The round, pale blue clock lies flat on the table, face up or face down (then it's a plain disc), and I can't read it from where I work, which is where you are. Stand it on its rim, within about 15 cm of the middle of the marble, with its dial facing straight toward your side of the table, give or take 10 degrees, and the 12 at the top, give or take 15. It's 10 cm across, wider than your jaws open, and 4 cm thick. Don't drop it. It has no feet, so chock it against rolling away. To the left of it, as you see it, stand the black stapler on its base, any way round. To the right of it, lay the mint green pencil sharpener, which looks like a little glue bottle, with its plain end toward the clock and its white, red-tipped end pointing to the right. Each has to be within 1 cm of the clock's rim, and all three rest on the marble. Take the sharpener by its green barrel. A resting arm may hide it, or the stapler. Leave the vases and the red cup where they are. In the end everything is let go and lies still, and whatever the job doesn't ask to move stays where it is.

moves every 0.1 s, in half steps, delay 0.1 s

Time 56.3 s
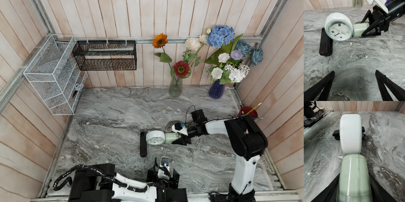C550 R520718359412548496497501600056 L510710314514558580598502482093

R501500496498500498522
R502500498498500498520
R501496504
R508472509504500499506
R516452509504500501506
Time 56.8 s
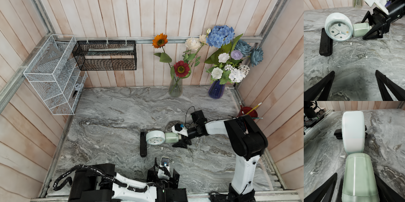C550 R521719357413549495496505600077 L510710314514558580598502482093

R527428511504500501508
R532406516509500502506
R545390517511500504500
R553386509509498504500
R562384501505496505500
